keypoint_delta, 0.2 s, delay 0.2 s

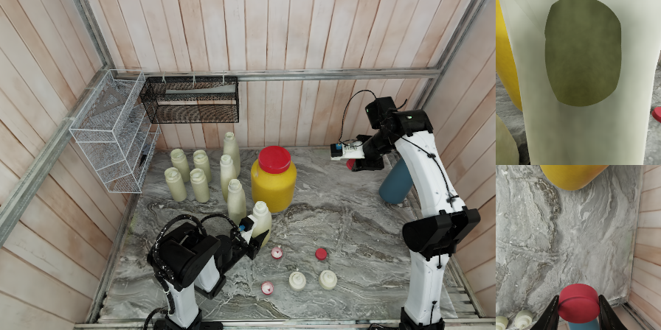R 311 645 561, -20 93 31, 2 -31 95, 38. L 16 815 435, 68 13 72, 73 -1 -69, 44. Camera 911, -2 75 66, 100 3 0

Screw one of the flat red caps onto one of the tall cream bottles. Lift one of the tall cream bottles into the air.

R500500500501488536499511464 L501480500468478533533477472
